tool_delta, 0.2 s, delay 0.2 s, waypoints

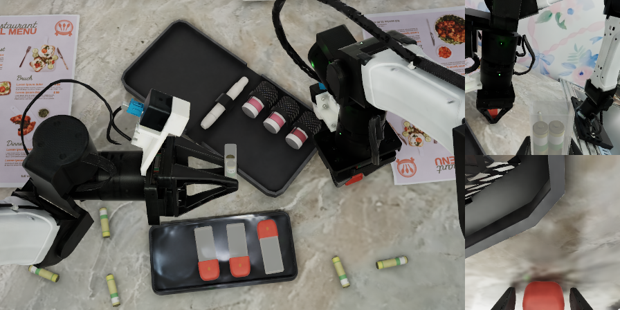R 177 834 294, 7 98 -19, 92 0 38, 42. L -5 672 233, 100 1 -1, 0 -44 -90, 25. Camera 850, 0 93 36, 100 0 0

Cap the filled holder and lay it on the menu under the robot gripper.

R497499482501500501458 L500500500500499500475
